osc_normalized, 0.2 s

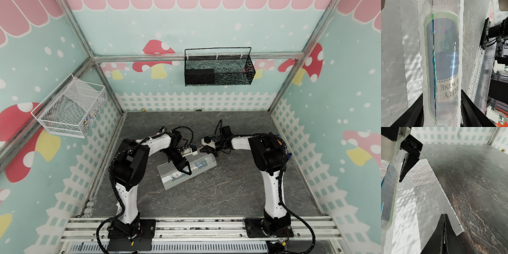R 394 -28 14, -3 90 -44, 100 4 2, 0. L 256 60 44, -39 -57 -72, -70 -32 63, 54. Camera -58 45 796, 63 0 -77, -1 -100 0

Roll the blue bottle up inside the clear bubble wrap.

[0.000, 0.000, 0.000, -0.005, 0.001, 0.002, 1.00, -0.043, -0.013, -0.023, -0.017, 0.049, 0.010, 0.11]
